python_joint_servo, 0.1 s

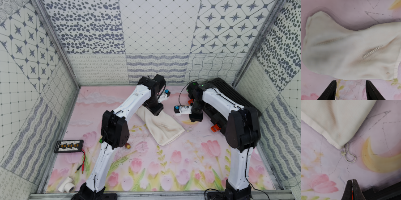R joints 15 118 99 -70 0 -63, 382 -191 91, -1 1 -100, 98 -19 -1, 0. L joints -34 138 139 -80 1 17, 422 27 125, 13 -12 -98, -77 -64 -2, 45. Camera -126 59 883, 64 -1 -77, -2 -100 0
right.servo_j([0.265, 2.051, 1.722, -1.227, 0.002, -1.095])
right.gripper.move(0.000)
left.servo_j([-0.593, 2.411, 2.422, -1.403, 0.011, 0.295])
left.gripper.move(0.045)

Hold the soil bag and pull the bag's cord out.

right.servo_j([0.263, 2.054, 1.726, -1.230, 0.003, -1.093])
left.gripper.move(0.046)
